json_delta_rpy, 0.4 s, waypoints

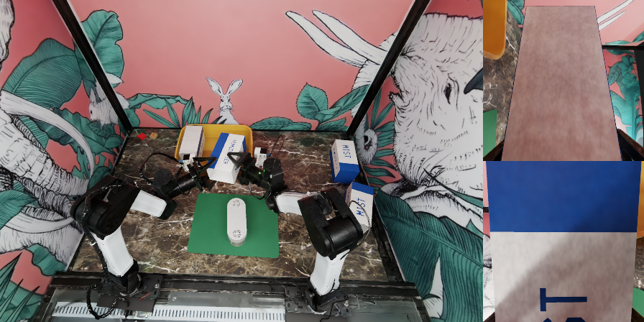R 405 3 194, 55 83 -8, -1 -9 -100, 79. L 372 62 193, 55 -83 10, -1 11 99, 94. Camera -106 -73 878, 60 5 -80, 8 -100 0

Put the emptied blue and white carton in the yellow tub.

{"right": {"position": {"x": 0.0, "y": 0.0, "z": -0.1}, "rotation": {"roll": 0.1, "pitch": 0.0, "yaw": 0.0}, "grip": 0.79}, "left": {"position": {"x": 8.4, "y": -5.3, "z": -4.6}, "rotation": {"roll": 0.5, "pitch": 1.1, "yaw": 0.6}, "grip": 1.00}}
